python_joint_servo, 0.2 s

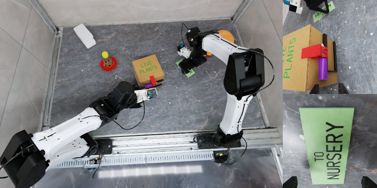R joints 12 123 91 -59 1 -19, 393 -226 31, -3 -3 -100, 51 -86 1, 86. L joints -48 69 32 -2 0 40, 233 43 135, 51 -60 -62, -84 -22 -49, 23. Camera -21 53 804, 34 0 -94, -5 -100 -2
right.servo_j([0.209, 2.152, 1.584, -1.031, 0.018, -0.337])
right.gripper.move(0.086)
left.servo_j([-0.834, 1.209, 0.565, -0.031, 0.008, 0.690])
left.gripper.move(0.023)

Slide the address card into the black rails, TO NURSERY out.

right.servo_j([0.208, 2.146, 1.595, -1.037, 0.005, -0.331])
left.servo_j([-0.831, 1.209, 0.565, -0.028, 0.005, 0.688])
left.gripper.move(0.022)
